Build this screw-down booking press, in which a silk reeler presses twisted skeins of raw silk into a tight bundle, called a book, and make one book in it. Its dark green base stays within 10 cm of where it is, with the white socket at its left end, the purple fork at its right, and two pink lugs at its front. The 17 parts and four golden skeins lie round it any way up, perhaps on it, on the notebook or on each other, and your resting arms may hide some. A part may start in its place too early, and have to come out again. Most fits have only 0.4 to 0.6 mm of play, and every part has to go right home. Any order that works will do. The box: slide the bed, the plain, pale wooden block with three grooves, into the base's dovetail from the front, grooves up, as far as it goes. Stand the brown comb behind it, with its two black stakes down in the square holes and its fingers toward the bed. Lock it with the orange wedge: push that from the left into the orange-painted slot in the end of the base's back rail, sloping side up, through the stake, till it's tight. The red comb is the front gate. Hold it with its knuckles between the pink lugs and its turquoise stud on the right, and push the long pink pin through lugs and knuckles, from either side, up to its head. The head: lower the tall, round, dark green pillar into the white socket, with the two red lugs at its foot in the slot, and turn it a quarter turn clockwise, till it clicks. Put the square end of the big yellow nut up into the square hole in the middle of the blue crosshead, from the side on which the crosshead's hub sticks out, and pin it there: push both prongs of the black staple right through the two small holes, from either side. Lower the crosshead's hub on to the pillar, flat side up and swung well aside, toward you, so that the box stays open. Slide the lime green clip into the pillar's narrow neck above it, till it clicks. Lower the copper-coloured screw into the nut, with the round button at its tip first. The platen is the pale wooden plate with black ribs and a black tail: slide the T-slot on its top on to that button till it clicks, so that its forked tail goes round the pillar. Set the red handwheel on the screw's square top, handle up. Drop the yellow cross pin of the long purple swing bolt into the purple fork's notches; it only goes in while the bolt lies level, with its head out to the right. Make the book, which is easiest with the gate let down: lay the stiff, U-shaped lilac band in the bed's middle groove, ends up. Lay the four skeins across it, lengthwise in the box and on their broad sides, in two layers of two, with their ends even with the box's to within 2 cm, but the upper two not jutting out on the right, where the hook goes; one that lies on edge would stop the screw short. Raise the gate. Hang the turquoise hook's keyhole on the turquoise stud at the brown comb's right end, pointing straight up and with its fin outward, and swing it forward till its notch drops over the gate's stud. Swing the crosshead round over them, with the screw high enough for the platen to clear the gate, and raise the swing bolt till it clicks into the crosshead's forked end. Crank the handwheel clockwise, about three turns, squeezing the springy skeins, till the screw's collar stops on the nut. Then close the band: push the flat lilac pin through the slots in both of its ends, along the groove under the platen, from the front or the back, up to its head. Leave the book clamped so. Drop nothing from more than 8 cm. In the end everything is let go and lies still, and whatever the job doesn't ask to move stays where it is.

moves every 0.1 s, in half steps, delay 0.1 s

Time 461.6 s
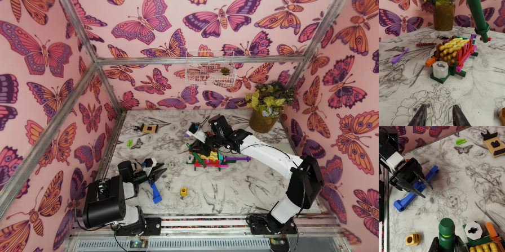C551 R500670351417556507523521595013 L466698345584518551552501414032

R483422533545474574490 L500502498
R486422531546474572490
R486430531543476567490
R491448529538478561490
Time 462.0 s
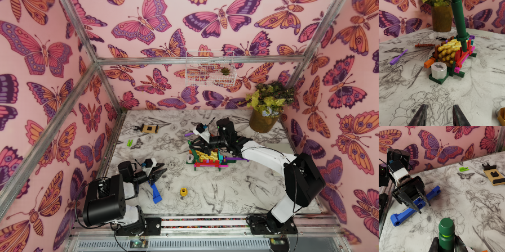C551 R500670356405530506511514598013 L466698344585517550551500414032

R495466521532482552490
R498474514528484542490
R500472508528488536490
R500460506526490529490
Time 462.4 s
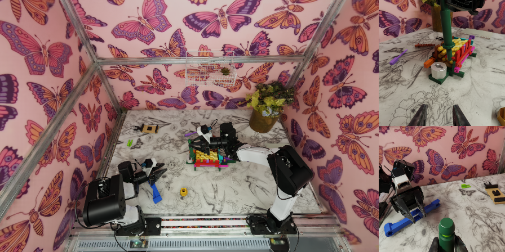C551 R499674360401511501503509600013 L466698344585517550551500414032

R501464502523494522490
R501470502519496515490
R503482503515496512490
R503492505512498509490
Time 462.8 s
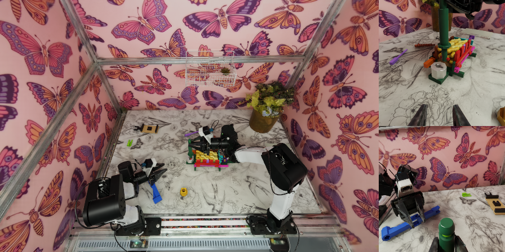C551 R498673360400503499500503600013 L466698344585517550551500414032

R503498505511498507490
R503498505511498507490
R502490507511498507490
R502486507511500507490
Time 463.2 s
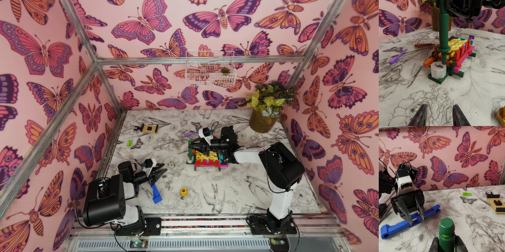C551 R498676360400503499499503600013 L466698344585517550551499414032

R502482507511500507490
R502480507511500507490
R502480507511500507490
R502480507509500506490
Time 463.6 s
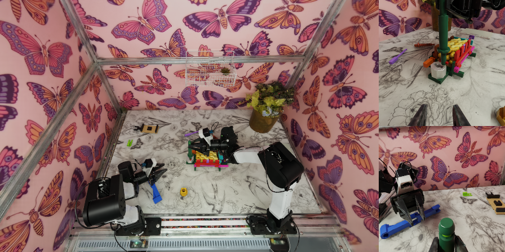C551 R498676360400502499499502600013 L466698344585517550551499414032

R502484507509500506490
R503488505505500503490
R501490504
R500492502
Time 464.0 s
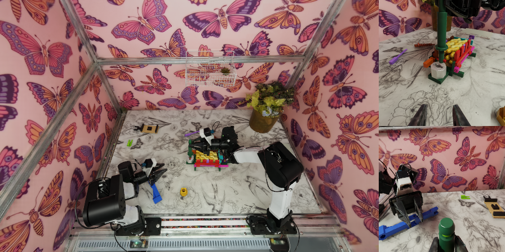C551 R499675360400500499499499600013 L466698344585517550551500414032

R498492501
R498492501
R498492501
R500494502
R500496500
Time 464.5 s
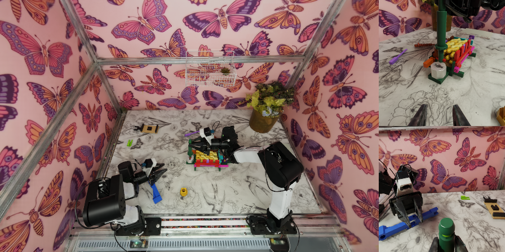C551 R499675361400500499499499600013 L466698344585517550551500414032

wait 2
R499502504
R496506507
R495508511498500501490
R498516510
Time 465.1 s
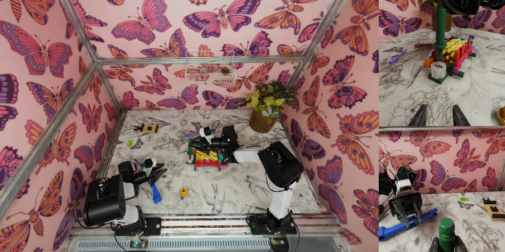C551 R498674361400499499499498600013 L466698344585517550551500414032

R499524506
R501518502
R502510500
R502508500
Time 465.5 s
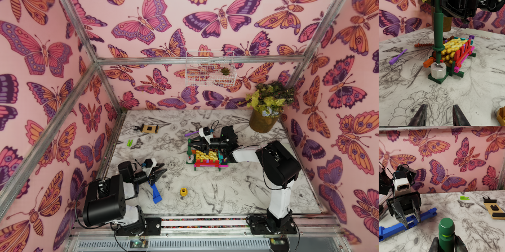C551 R498675362400499499499499600013 L466698344585517550551500414032

R502510500
R502510500
R502510500
R502510500
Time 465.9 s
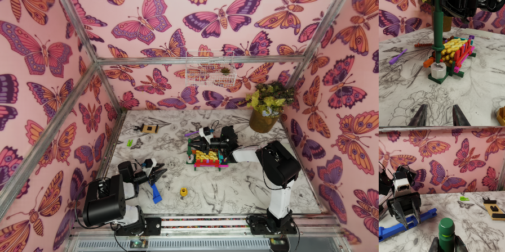C551 R498675362400499499499499600013 L466698344585517550551500414032

R502510500
R500508498
R500506498
R500504498
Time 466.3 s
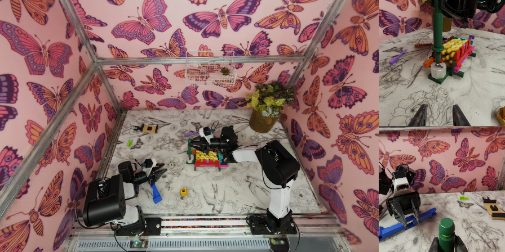C551 R498676362400499499499499600013 L466698344585517550551500414032

R500506498
R500506498
R500506498
hold
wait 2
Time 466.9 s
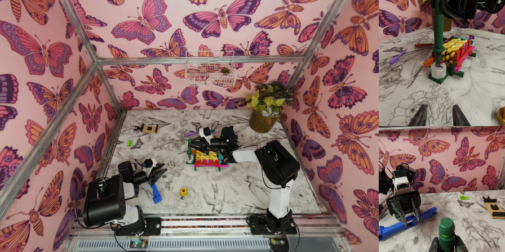C551 R498676362400499499499500600013 L466698344585517550551500414032

hold
R500504500
R498508500
R498510500500502500490
R498510500
R500510500
R500510502
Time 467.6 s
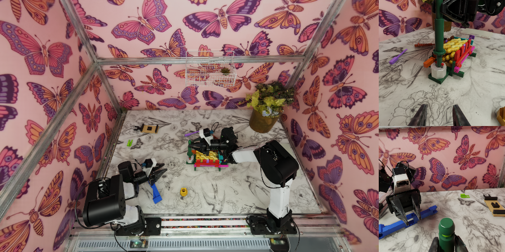C551 R498678362400500499499500600013 L466698344585517550551500414032

R499514504
R500520502
R500518502
R500524502
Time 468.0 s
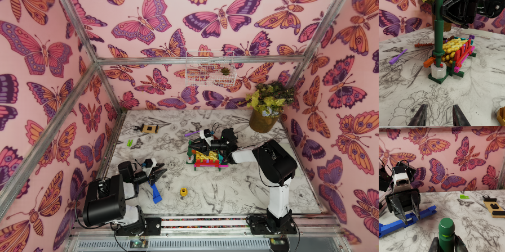C551 R499679362400498499499499600013 L466698344585517550551500414032

R499522504
R500516502
R500516502
R500516502
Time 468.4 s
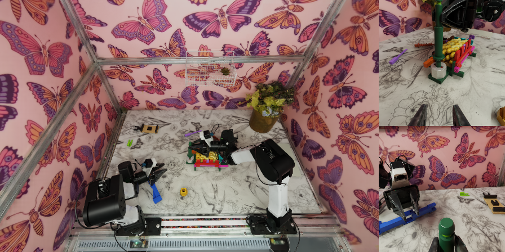C551 R499682362400499499499499600013 L466698344585517550551500414032

R500516502
R498518501
R500518502
R500514502
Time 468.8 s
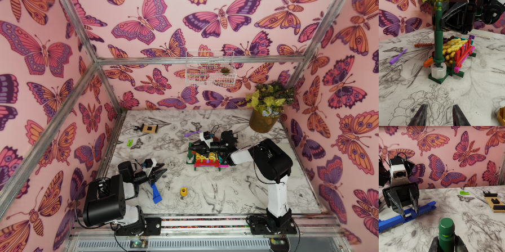C551 R499685362400499499499500600013 L466698344585517550551500414032

R500514502
R500514502
R500514502
R500518502
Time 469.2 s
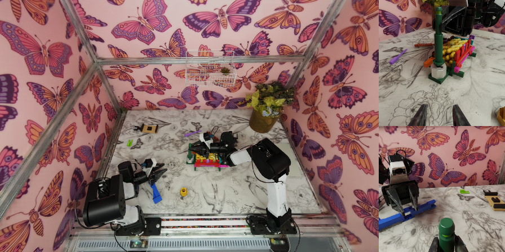C551 R499686362400499499499499600013 L466698344585517550551500414032

R500522502
R500500500500500500490
hold
hold
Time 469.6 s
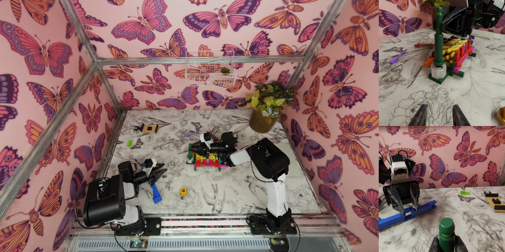C551 R499686362400498498498498600013 L466698344585517550551500414032

hold
R500502500500500500514
R500502500500500500508
R500502500500500500507
hold
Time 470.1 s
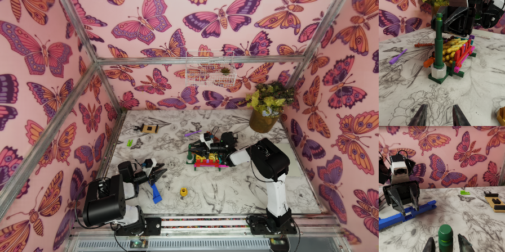C551 R499686362400498498498498600022 L466698344585517550551500414032

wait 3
R498506501499502498500
R498510501
R497516503497502497500
R499520506497504497500
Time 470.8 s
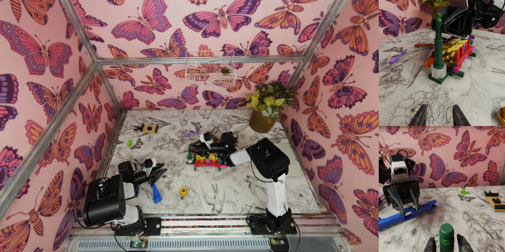C551 R499686362400498498498499600021 L466698344585517550551500414032

R499518506497504497500
R499512506
R499506504
R499506504
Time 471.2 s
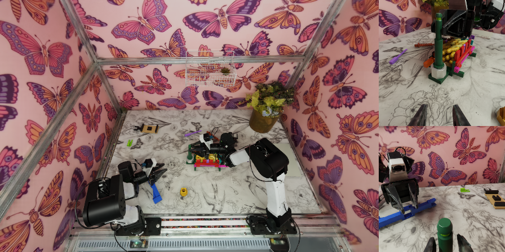C551 R499688362400499499499500600021 L466698344585517550551500414032

R500504502
R500506502
R500506502
hold
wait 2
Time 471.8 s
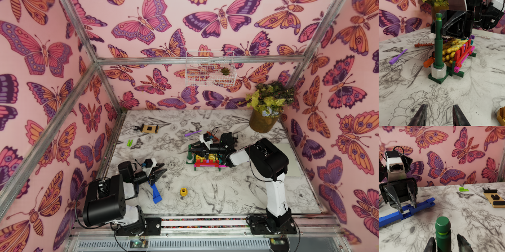C551 R499689363400499500500500600021 L466698344585517550551500414032

hold
hold
hold
R500498498500500500478
R500498498501500502478
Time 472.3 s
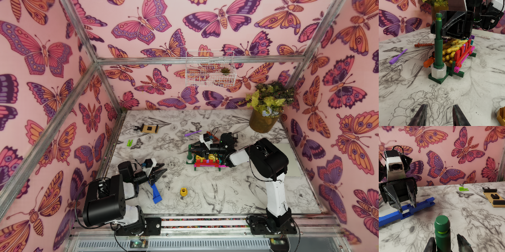C551 R499689363400499500500500600017 L466698344585517550551500414032

R502498500501500502487
R502498500500500502487
R502498500500500500487
hold
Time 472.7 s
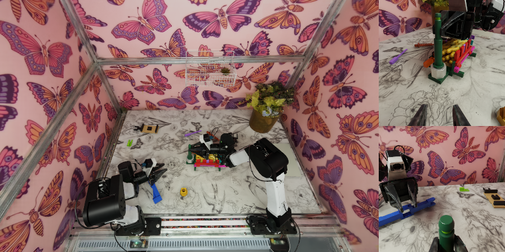C551 R499689362400499500500500600013 L466698344585517550551500414032

R500500500500508500490
R500502500500516500490
R500502502498528500490
R497504503496538499490
R497504505496544499490
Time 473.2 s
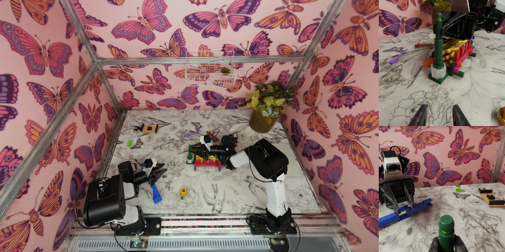C551 R499689362400498507507499600013 L466698344585517550551500414032

R499504506496546499490
R499504506496548499490
R499504506494548499490
R499504506494548499490
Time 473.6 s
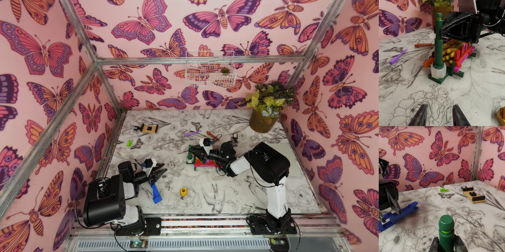C551 R499689362404497529529499596013 L466698344585517550551500414032

R499504506494548499490
R499504506494548499490
R500504506494548499490
R502504507494548499490
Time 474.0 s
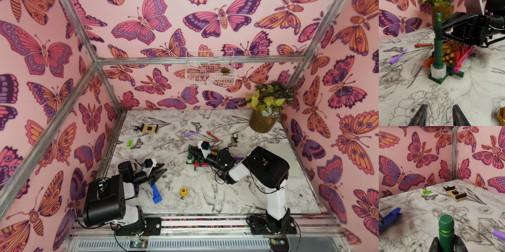C551 R498689362414497551551499586013 L466698344585517550551500414032

R502504507494548500490
R502504507492548500490
R504504507492548500490
R503504505492546500490
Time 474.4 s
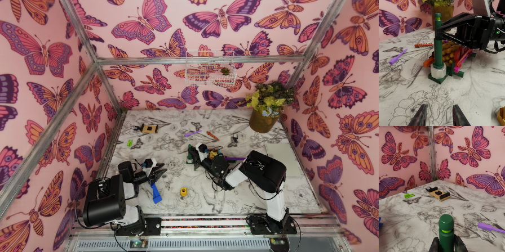C551 R498689362429497570570500571013 L466698344585517550551500414032

R503504505492546500490
R505504505494548500490
R505506505493548502490
R505506505493548502490
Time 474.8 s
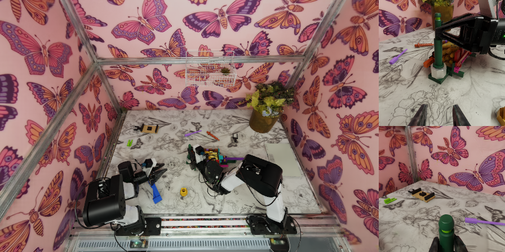C551 R497689362446498584584500554013 L466698344585517550551500414032

R505504505493548502490
R505506505493548502490
R505506505493548504490
R505506505495548505490
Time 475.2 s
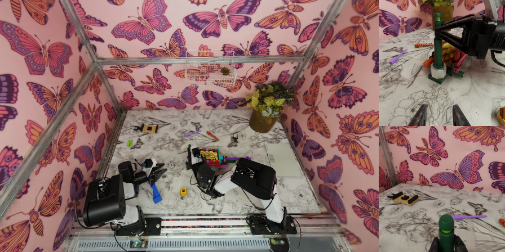C551 R497689362467498594594500533013 L466698344585517550551500414032

R505506505495548505490
R505506503495548505490
R505506503495546505490
R505506503495540505490
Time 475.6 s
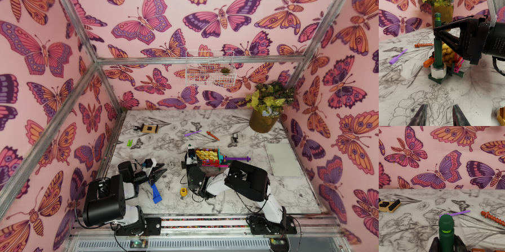C551 R497689362490499600600500510013 L466698344585517550551500414032

R505506503497536505490
R505504503497524505490
R501504502499514506490
R502506499499508504490
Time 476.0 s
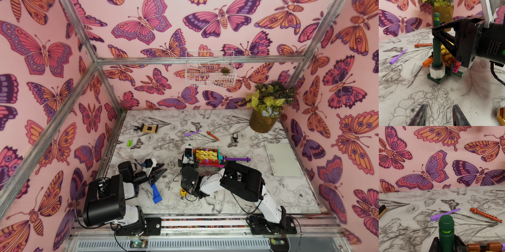C551 R497689363504499600600500496013 L466698344585517550551500414032

R502504499499508504490
R502504499499508504490
R502504499499508504490
R502504499499506504490
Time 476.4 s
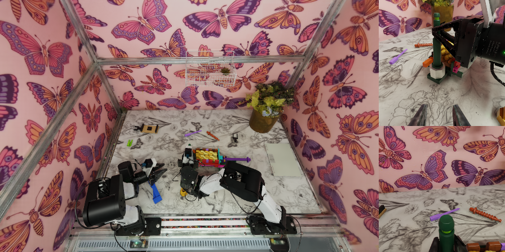C551 R497689363506499600600500494013 L466698344585517550551500414032

R502504499
R502504499
R502504499
R502504499
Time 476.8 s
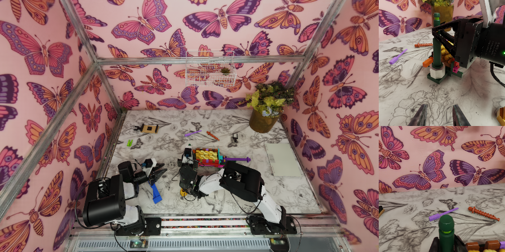C551 R497689363507500600600501493013 L466698344585517550551500414032

R502504500
R502504500500500502514 L500500500500500500509
R502504500500500502513 L500500500500500500509
R502504500500500502511 L500500500500500500505
